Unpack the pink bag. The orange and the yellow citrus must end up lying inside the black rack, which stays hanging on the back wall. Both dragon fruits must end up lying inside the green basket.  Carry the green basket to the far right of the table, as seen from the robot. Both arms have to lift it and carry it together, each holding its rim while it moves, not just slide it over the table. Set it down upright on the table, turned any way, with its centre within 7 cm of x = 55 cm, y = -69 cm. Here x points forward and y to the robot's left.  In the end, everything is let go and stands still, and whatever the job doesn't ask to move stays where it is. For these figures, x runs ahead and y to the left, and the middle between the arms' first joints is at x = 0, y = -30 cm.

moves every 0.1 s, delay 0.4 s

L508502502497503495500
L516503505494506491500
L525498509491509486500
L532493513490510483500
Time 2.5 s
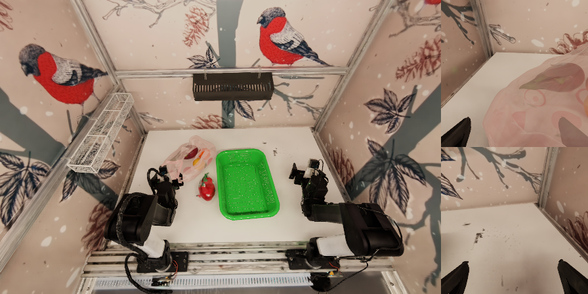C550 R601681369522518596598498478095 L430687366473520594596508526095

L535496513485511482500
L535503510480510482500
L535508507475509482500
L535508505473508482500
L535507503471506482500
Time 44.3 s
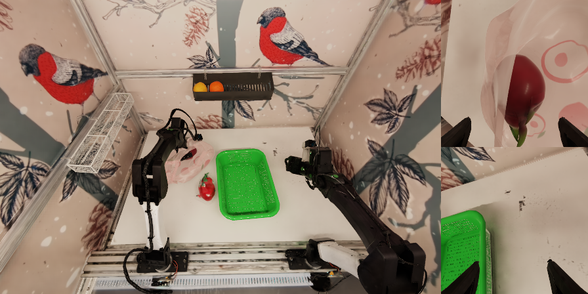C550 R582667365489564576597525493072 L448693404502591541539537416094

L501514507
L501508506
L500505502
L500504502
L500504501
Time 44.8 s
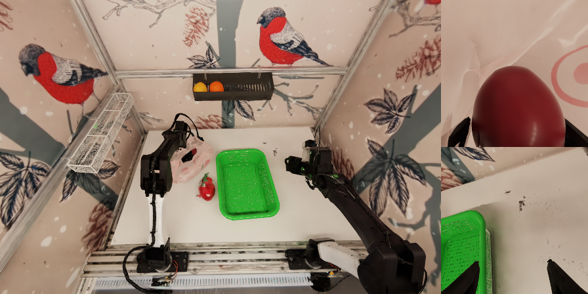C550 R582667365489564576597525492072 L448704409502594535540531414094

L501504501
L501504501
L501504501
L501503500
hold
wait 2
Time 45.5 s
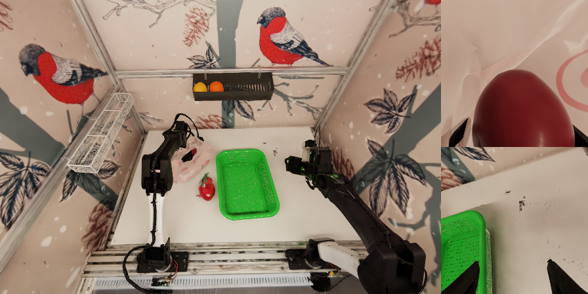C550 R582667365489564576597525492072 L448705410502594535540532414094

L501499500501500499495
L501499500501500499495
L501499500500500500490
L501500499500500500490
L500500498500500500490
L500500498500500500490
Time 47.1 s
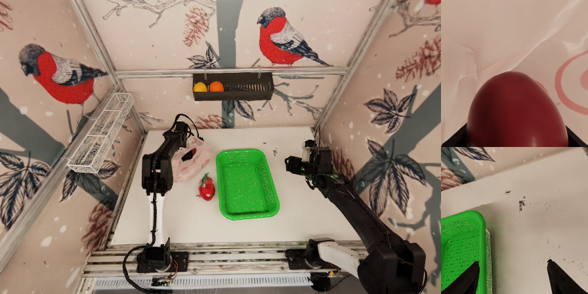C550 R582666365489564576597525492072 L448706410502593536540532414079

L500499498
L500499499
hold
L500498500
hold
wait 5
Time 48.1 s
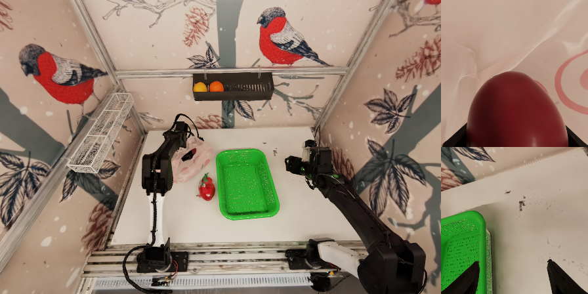C550 R582666365489564576597525493072 L448706410502594535540532414079

hold
L503484498503502500500
L505468495506504500500
L509444490510507499500
L514422488515509499500
L525412486518512498500
L535415482517515497500
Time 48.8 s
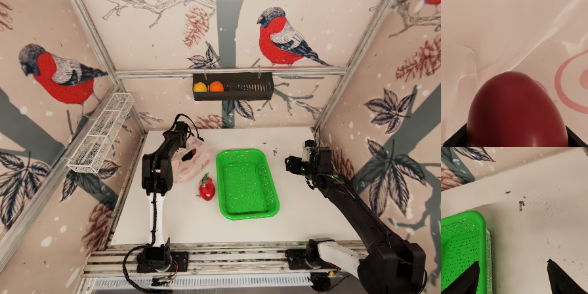C550 R582666365489564576597525493072 L448706409502594534539531413079

L553438473512520498500
L564460467508523499500
L571482463503525501500
L574492463502526501500
L574494465502526501500
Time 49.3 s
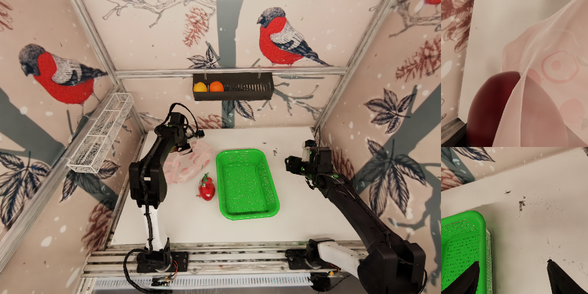C550 R582666365489564576597525493072 L454677403508587548530544415079

L573494465503527500500
L572490466505527500500
L572490466505527499500
L573489466506526498500
L574489466506526498500
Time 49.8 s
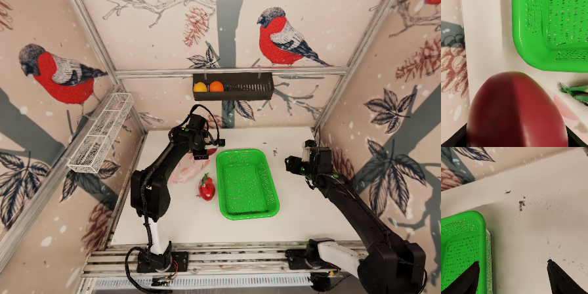C550 R582666365489564576597525493072 L483670387523587544499545411079

L572495471505525498500
L571504476504524498500
L556531488499518502500
L541556495494513506500
L526567504492507507500
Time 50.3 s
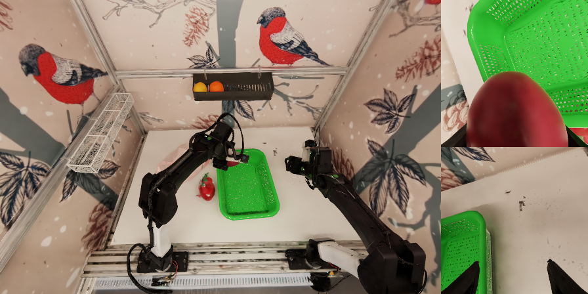C550 R582666365489564576597525493072 L509670373535587535470546416079

L518566507492504507500
L514552509494502505500
L514540509496502503500
L512531508498501501500
L510528506498501501500
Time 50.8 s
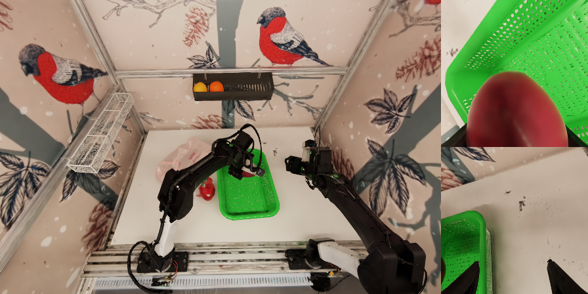C550 R582666365489564576597525493072 L529684365537591521449538423079

L509524509500499500500
L511520513502497500500
L510514512503497499500
L509509511503498499500
L506507510503498499500
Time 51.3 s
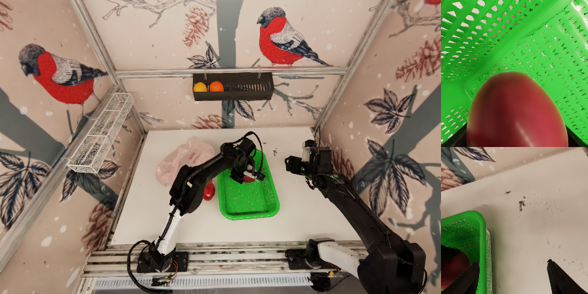C550 R582666365489564576597525493072 L530698366531594514446529421079

L506506509503498499500
L505508507502498499500
L505508507
L504508506
L503506504
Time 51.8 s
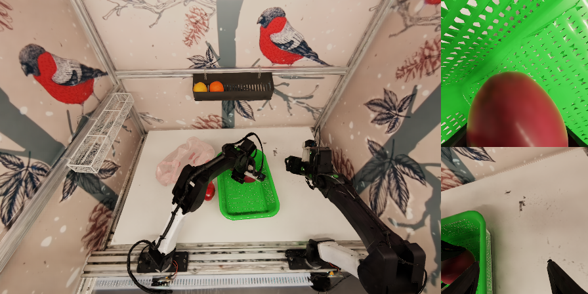C550 R582666365489564576597525493072 L531700368531594514446529421079

L502501503
L501498502
L500497501
hold
hold
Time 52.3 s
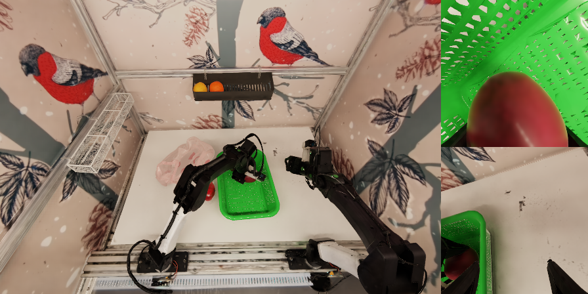C550 R582666365489564576597525493072 L532703369531594516448530420079

hold
L500499499500500500516
L500499499500500500516
L500499499500500500510
L499498500
L496484498502500499500
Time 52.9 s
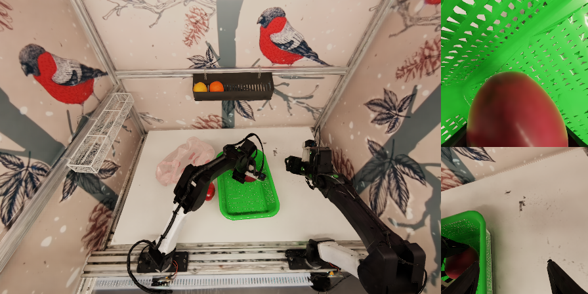C550 R582666365489564576597525493072 L532703370531594516448531420082

L493470496504500497500
L488446492506498494500
L484424489509496490500
L477418487505487484500
L470426485499478480500
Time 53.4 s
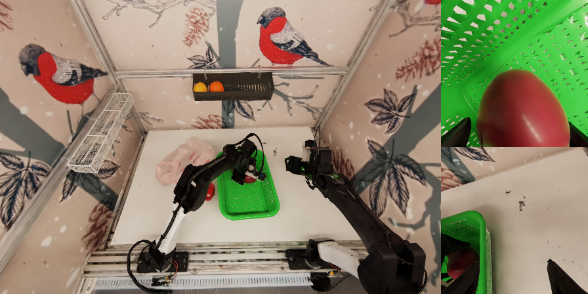C550 R582666365489564576597525493072 L532703370531594516448531420094

L464454486491470480500
L463477486485466480500
L466495485481464481500
L468500485479464481500
L470498487480464480500
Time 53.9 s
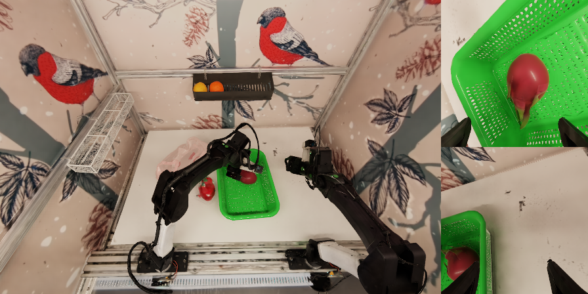C550 R582666365489564576597525493072 L524677365541587528465543417094

L470494488482463479500
L471494488482463479500
L471494487483463478500
L472495488483464478500
L471497488483464478500
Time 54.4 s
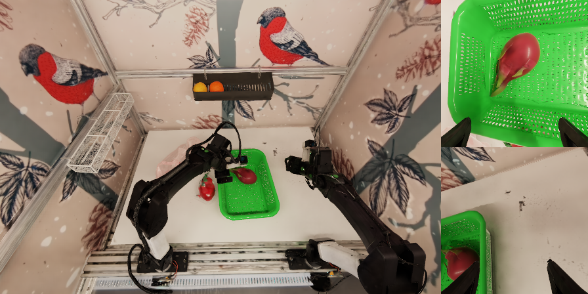C550 R582666365489564576597525493072 L507676360543585529515525404094

L472497489484464477500
L472498489484464477500
L472498489485464476500
L472497490486465476500
L472498490487465476500
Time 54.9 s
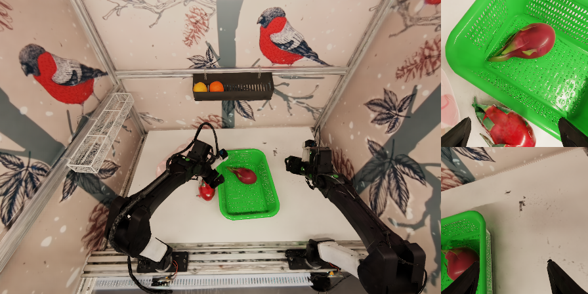C550 R582666365489564576597525493072 L493676355546582534562498421094

L473498490488465475500
L476499491489468476500
L478499492491471478500
L482501493493477483500
L484504493494482489500
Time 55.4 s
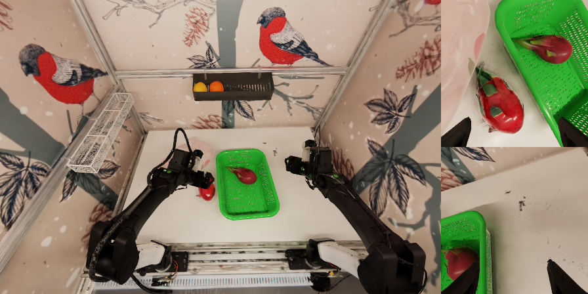C550 R582666365489564576597525493072 L480676351547578541586471457094

L491504495496490493500
L497503498498496496500
L500503498
L501503498
L501503498
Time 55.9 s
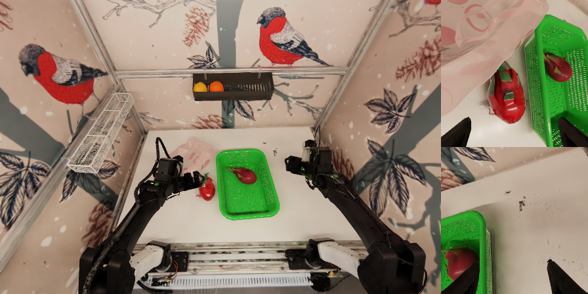C550 R582666365489564576597525493072 L469677347545573551586449498094

L501503498
L502503498
L502501499
hold
L501498501
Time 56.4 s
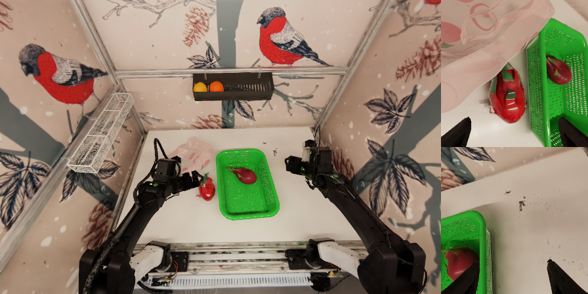C550 R582666365489564576597525493072 L468677347545573551585447501094

L500498501
hold
hold
hold
L503511500493498499500
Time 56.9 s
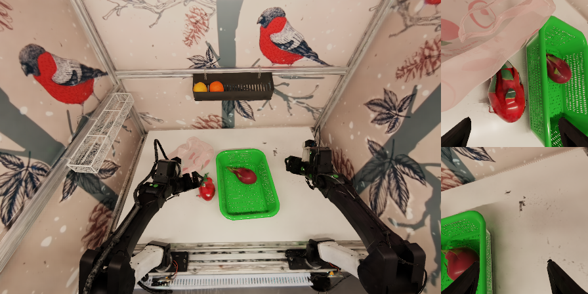C550 R582666365489564576597525493072 L468677346546573551584446501094

L507521500486497498500
L514537500477497499500
L518546501472498500500
L522544503474500501500
L522541504477502502500
L520534503482503503500
L519530502485503503500
L515522503490504502500
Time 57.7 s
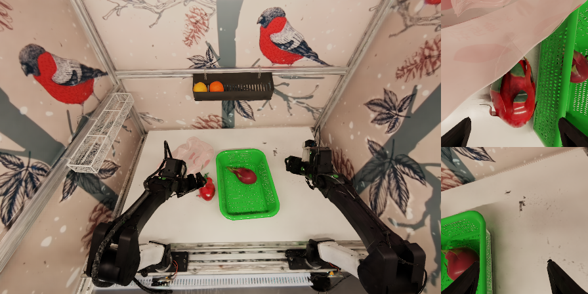C550 R582666365489564576597525493072 L472690347546582535584448514094

L513517505494504502500
L508509505497503502500
L506504503498502501500
L503501500
L502502499
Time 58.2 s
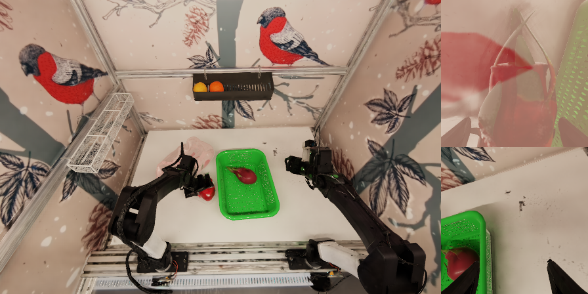C550 R582666365489564576597525493072 L478703349544588516586454519094

L502502498
L502502498
L502502498498501501500
L501503497
L499503496
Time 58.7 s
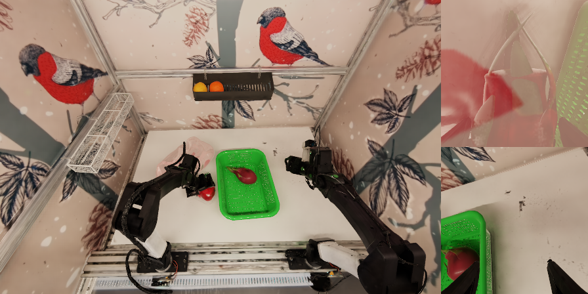C550 R582666365489564576597525493072 L480704350544588515587454518094

L499502497
hold
hold
hold
hold
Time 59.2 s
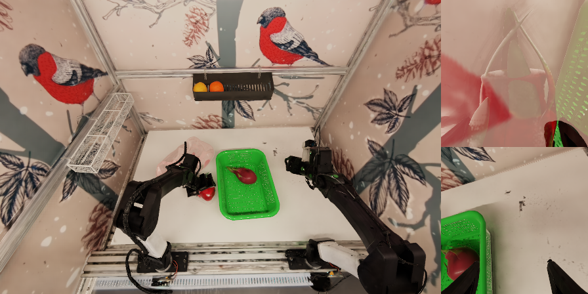C550 R582666365489564576597525493072 L480705350544589514587454518094

L500500500500500501495
L500500500500500501495
L499500500500500501490
L499500501500500500490
L498500502500500500490
L499499502500500500490
L499500501500500500490
